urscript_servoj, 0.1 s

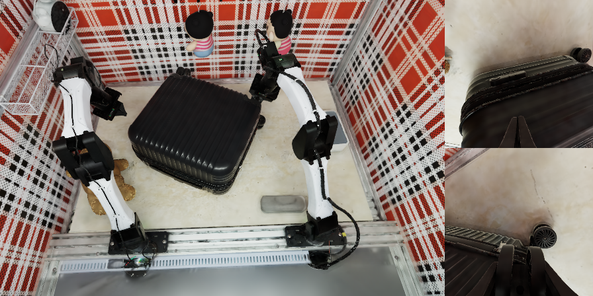R joints 17 133 140 -75 -3 39, 502 -148 182, 34 15 -93, -34 -90 -27, 46. L joints 15 117 121 -86 21 -45, 415 356 209, 22 -29 -93, 82 -47 34, 0. Camera -166 17 930, 50 -1 -86, -4 -100 -1
servoj([0.2992, 2.3139, 2.4421, -1.3160, -0.0487, 0.6756]) # right
rq_move(126) # right
servoj([0.2690, 2.0397, 2.1152, -1.4971, 0.3578, -0.7860]) # left
rq_move(255) # left

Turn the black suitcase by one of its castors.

servoj([0.3054, 2.3115, 2.4373, -1.3127, -0.0481, 0.6812]) # right
rq_move(247) # right
servoj([0.2473, 2.0547, 2.0524, -1.4841, 0.3744, -0.8392]) # left
